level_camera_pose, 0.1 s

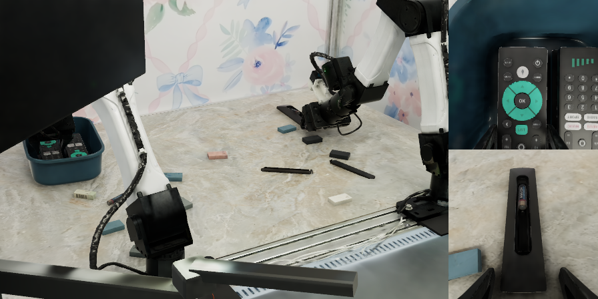R 243 621 1595, -30 61 73, 93 0 38, 64. L -381 593 1355, -16 90 41, 93 0 36, 44. Camera 639, 1 40 92, 100 -1 0
R561655649470561573593500538064 L405648589484590541593500536044

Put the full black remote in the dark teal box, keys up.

R561656648470562573593500538062 L404649590483589542593500536032
